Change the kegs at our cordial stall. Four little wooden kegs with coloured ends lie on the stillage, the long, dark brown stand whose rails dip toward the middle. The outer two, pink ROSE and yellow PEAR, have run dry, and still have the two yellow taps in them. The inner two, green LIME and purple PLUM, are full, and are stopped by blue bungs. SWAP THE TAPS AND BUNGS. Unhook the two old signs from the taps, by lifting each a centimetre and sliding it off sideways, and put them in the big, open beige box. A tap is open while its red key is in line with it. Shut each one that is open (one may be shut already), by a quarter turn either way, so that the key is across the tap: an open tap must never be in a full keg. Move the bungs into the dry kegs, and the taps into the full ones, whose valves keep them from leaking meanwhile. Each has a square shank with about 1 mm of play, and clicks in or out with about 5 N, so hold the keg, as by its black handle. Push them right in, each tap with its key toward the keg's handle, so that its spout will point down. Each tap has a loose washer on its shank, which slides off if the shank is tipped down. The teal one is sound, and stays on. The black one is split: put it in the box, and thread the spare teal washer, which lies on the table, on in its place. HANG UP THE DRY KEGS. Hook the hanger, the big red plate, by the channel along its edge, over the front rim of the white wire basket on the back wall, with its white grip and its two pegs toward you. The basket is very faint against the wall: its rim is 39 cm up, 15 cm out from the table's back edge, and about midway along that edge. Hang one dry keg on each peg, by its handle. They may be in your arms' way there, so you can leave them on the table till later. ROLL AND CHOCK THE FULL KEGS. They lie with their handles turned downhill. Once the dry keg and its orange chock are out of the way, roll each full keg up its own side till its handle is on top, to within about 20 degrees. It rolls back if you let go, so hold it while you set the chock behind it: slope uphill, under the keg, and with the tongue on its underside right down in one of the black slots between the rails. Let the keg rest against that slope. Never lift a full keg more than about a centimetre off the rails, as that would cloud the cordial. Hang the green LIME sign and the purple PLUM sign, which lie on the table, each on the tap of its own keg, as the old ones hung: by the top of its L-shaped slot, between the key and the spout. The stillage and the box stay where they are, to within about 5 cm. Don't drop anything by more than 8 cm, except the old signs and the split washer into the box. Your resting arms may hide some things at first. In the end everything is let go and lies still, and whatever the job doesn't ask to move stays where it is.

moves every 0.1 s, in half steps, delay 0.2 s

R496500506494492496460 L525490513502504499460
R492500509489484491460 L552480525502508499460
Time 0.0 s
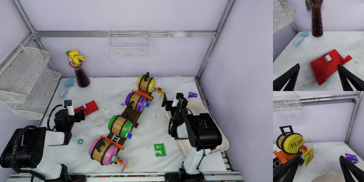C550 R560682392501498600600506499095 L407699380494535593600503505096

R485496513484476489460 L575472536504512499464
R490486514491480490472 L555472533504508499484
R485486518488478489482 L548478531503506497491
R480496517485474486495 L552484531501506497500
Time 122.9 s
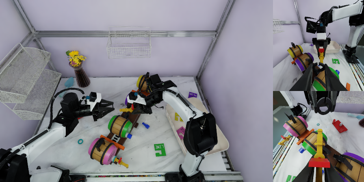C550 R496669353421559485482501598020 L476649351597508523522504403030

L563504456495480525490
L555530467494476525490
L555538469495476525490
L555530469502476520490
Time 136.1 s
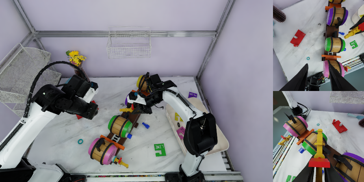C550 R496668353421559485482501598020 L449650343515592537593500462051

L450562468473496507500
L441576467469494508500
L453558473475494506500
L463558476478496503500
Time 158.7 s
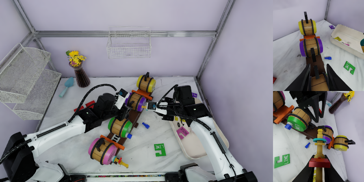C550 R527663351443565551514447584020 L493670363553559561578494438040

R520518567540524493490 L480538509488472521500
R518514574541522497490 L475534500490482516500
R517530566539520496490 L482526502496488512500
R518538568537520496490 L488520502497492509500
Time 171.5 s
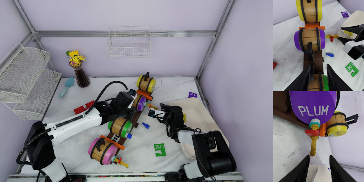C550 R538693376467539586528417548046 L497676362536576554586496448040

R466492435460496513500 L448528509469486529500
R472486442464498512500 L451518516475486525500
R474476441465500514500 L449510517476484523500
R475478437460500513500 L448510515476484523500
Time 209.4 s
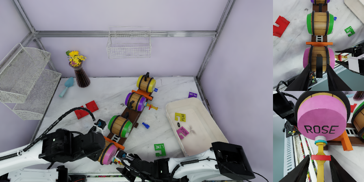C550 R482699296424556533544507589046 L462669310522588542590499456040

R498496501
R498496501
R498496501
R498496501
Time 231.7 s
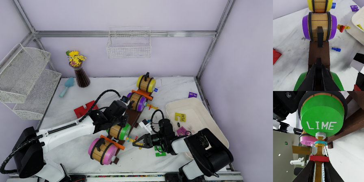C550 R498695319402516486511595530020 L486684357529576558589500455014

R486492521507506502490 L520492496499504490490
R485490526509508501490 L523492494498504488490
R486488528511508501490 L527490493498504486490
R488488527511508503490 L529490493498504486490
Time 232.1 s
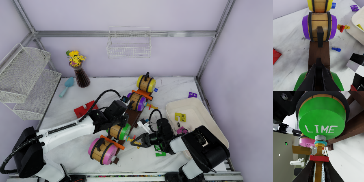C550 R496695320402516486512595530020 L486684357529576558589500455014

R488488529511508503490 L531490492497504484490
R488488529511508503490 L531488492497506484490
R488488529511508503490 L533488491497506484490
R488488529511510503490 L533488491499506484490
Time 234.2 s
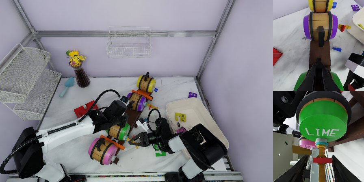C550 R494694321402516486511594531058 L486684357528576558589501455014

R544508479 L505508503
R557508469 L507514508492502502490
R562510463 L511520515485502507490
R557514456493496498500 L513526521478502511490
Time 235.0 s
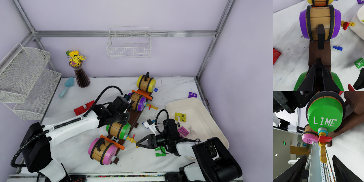C550 R504693318402516489512593534061 L487686359524583550589501455014

R512512477492496501500 L511530520473500513490
R509508482494496500500 L508522516480500509490
R509506482494496500500 L506514511487500504490
R506504485494498502500 L502508508494500500527
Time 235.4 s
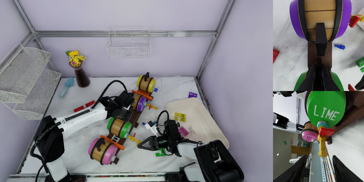C550 R506694316402517487512594532061 L488689361518591538589502454014

R505502490 L502506508496498499527
R503502495 L501508508496498499521
R499496504 L495518504495498504500
R506488498503500497484 L487498494496498506500
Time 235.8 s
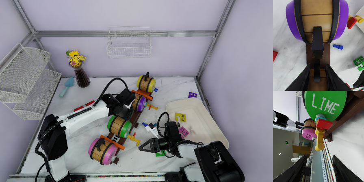C550 R507695313402516486511595530061 L490688362519591536588500453040

R512482492506502494484 L480474485496496506500
R517474488510502492492 L477448474
R518478486510502491500 L474428464499498503500
R515492487503502489500 L477444468
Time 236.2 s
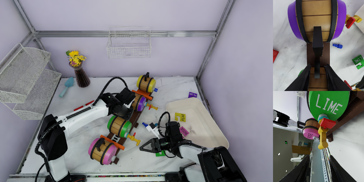C550 R508692312402516487511593535046 L489684360519592535588500453040

R515494487500502487500 L473450463499498503500
R516492491502504487500 L468458460499496504500
R517486494506504485500 L466454454499496504500
R518478496510504484500 L465444452
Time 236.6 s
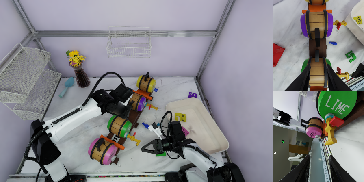C550 R510689311403519488513592537046 L487673355522590537588498453040

R520476498511504482500 L463442451503496503500
R520474498512504479500 L461448452503496503500
R521456512518506473500 L452448438504496505500
R519440527525508467500 L447444427506496504500
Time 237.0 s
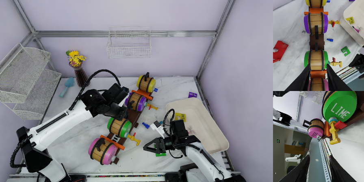C550 R513683311403523492518588543046 L483662347524589538587497452040

R515438546529510465500 L445452423505494503500
R511450553526510464500 L444466426505494503500
R509470552519510467500 L448484437504492505500
R504480564519510467500 L450512436502492508500
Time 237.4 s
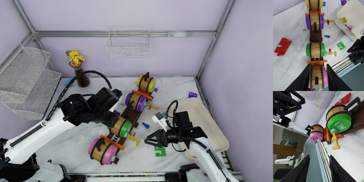C550 R514670318407536501530576558046 L476648333530586542586495449040

R500484571521510468500 L450530436503492510500
R497486575524508469500 L450536438505490509500
R496490579528508470500 L452540444506490506500
R496496583530508469500 L455548447508488504500
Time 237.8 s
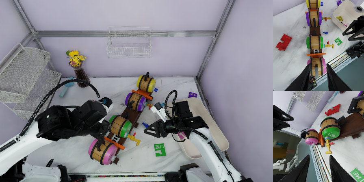C550 R514666327411546508541568561046 L470647321532584543585494448040

R496502583531508471500 L459556452508488506500
R499516587534510470500 L463562457508486506500
R502528590538510469500 L465566463509486503500
R501530582535510472500 L469562475508484504500
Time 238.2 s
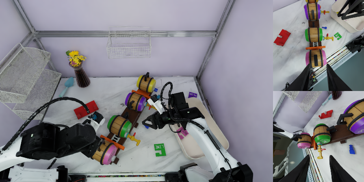C550 R513666340419556517551553568046 L463653307535582545584494446040

R507546573536508474500 L479542492508484504500
R512558563536508474500 L490522509508484506500
R514572556536508474500 L497516516509486508500
R518584542532508475500 L499518515508490510500
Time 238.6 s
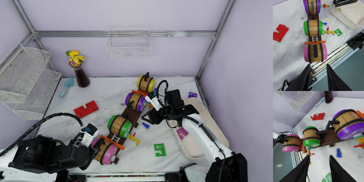C550 R514671348425561527558539572046 L459658302537581546584492447040

R520584536532508477500 L498520513506492511500
R523584530531506479500 L497520511506494513500
R523576526532506481500 L499518511506494511500
R524572522532506483500 L498510507504496507500
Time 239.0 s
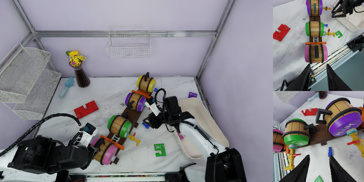C550 R517686351433566535563526573046 L459658303535580548586492450040

R523568520529506484500 L497504503
R519544521525506487500
R516532522522504491500
R514526518520504491500
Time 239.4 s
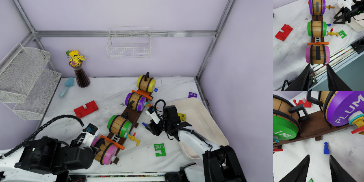C550 R521700350438567541565515574046 L459660304531581551588497452040

R514532512516504491500
R516532510514504491500
R514524512512506492500
R514518512513506494500
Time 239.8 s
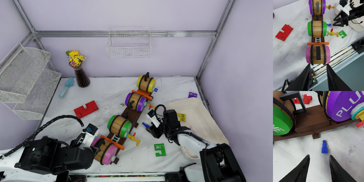C550 R522706349440566544565509575046 L459660304531581551587497452040

R513516513511506494500
R514518510510506492500
R514518510508506493500
R514518510508504493500
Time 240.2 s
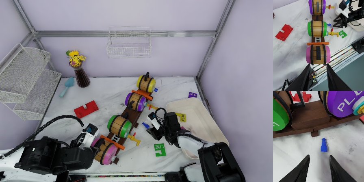C550 R523709349441565547566506575046 L459660304531581551587497452040

R512514511506504494500
R510508511506504494500
R508504510505504496500
R508504510504504494500
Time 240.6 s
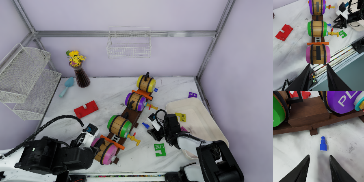C550 R524711349441565548566504575046 L459660304531581551587497452040

R509506508503506495500
R508506506503504495500
R506506506503504495500
R503504503
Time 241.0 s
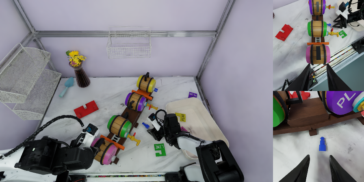C550 R524711350442565549566502575046 L459660304531581551587497452040

R503502503
hold
hold
hold
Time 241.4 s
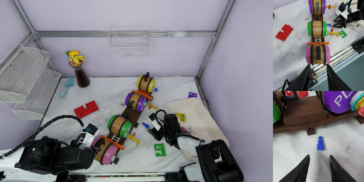C550 R525711350444566551567500574046 L459660304531581551587497452040

hold
R490514508
R484524516
R487524517
R483512520
R482502523506500504500
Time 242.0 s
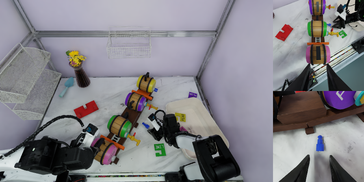C550 R525715351445567549567501574046 L459660304531581551587497452040

R480504523504500505500
R482500523504500505500
R482494523506500504500
R480492523506502504500
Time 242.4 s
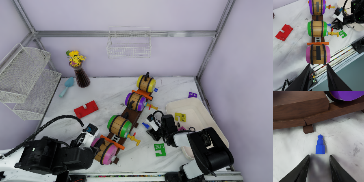C550 R523719352445568549567501574046 L459660304531581551587497452040

R480496523
R482500523
R487502517
R490502509
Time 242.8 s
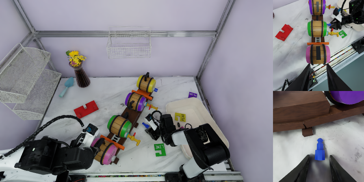C550 R521719355444566550566500575046 L459660304531581551587497452040

R495502504
R497502503
R497502503
R497502503
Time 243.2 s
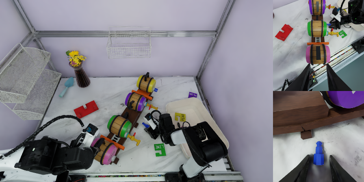C550 R520719356444565551567499574046 L459660304531581551587497451040

hold
hold
hold
hold
hold
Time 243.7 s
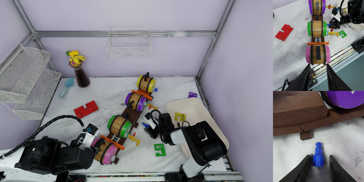C550 R520719357444565551567500574046 L459660304531581551587497451040

R499502498498498501460
R499502498498498501460
R499502498498498501475
R501502497500498500479
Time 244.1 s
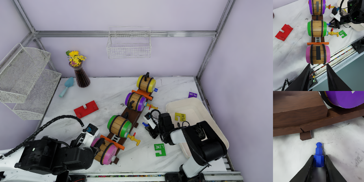C550 R520719357444565551567500574021 L459660304531581551587497451040

R501502497500498500479
R501502497500498500479
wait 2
R499500496
R499502496
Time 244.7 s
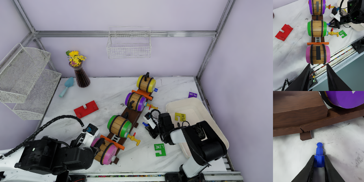C550 R520719357444565551567501574021 L459660304531581551587497451040

hold
hold
R501476497
R501450497
R494424489501500497490
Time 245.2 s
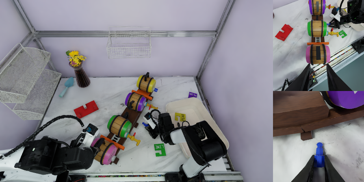C550 R519719356443565550567501575021 L459660304531581551587497451040

R486400490508498499490
R490424495508500498490
R490438482507500496490
R489442472508502491490
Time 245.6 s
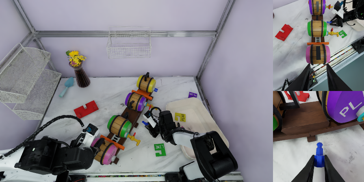C550 R518709354442564550565500576021 L459660304531581551587497451040

R481422466514500491490
R486428483515504495490
R489428487515506493490
R492430482512508492490
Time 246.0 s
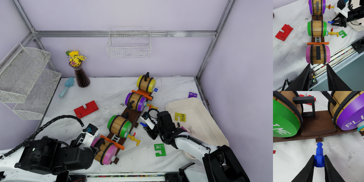C550 R514699347442564550561494579021 L459660304531581551587497451040

R484412471516504492490
R491422486516506497490
R493424485516508497490
R491428480515508493490
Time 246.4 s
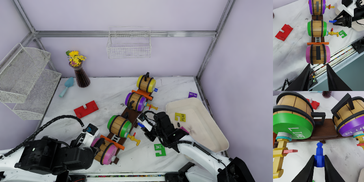C550 R512692343443565551558488580021 L459660304531581551587497451040

R484412470517506494490
R491420484516508499490
R494422483518510498490
R494426477517510494490
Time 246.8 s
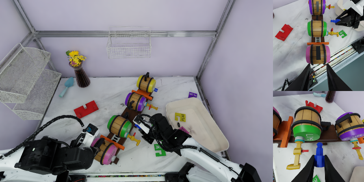C550 R508683337444564552554481582021 L459660304531581551587497451040

R484414463522506495490
R481404462525506498490
R486408463527508498490
R493426473522512497490
